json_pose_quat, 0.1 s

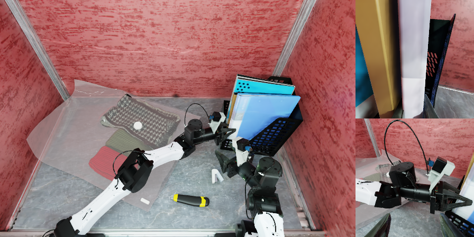R 269 -240 213, 85 49 -17, 50 -87 -1, 60. L 423 -308 137, 21 -97 9, -97 -20 13, 24. Camera -127 -60 872, 64 -1 -77, 0 -100 1
{"right": {"position": [0.269, -0.240, 0.213], "rotation": [0.170, -0.739, -0.193, -0.622], "gripper": 0.060}, "left": {"position": [0.423, -0.308, 0.137], "rotation": [0.501, 0.550, -0.388, 0.543], "gripper": 0.024}}

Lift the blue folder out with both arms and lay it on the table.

{"right": {"gripper": 0.059}, "left": {"position": [0.424, -0.304, 0.178], "rotation": [0.502, 0.550, -0.386, 0.544], "gripper": 0.018}}
